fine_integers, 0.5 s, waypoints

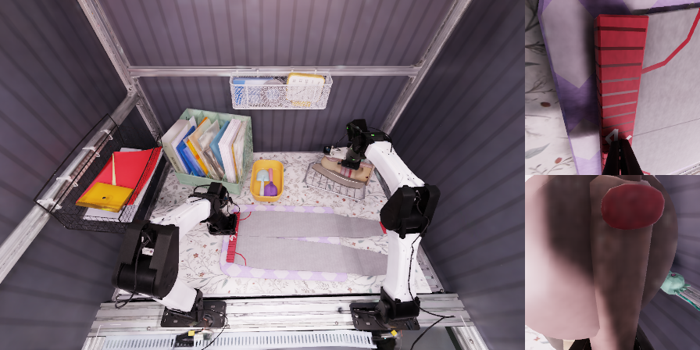R 547 -291 162, 44 -18 -88, 82 -31 48, 24. L 264 205 53, -1 -32 -95, -4 -95 32, 0. Camera -44 80 798, 63 1 -78, 1 -100 0
54712,-29079,16170,22277,15278,3774,2432,26357,20549,5265,28120,-536,-94,0

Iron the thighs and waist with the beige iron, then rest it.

54343,-29103,10910,22254,15131,3740,0,25783,20455,4281,28003,-352,-435,0
